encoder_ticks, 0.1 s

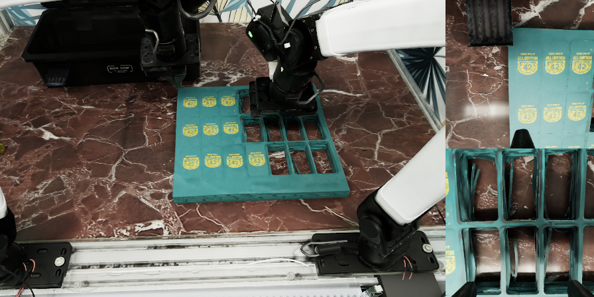R joints 32 84 51 -39 11 29, 275 -170 79, 33 0 -94, 2 -100 0, 74. L joints -45 111 97 -63 -9 -45, 316 28 136, 24 -5 -97, 2 -100 6, 0. Camera -201 -38 563, 62 -3 -78, -4 -100 1
2410,3004,2632,1601,2169,2377,74,1533,3308,3150,1330,1948,1530,0

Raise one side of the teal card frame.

2408,3010,2628,1606,2167,2373,75,1533,3308,3149,1331,1948,1530,0
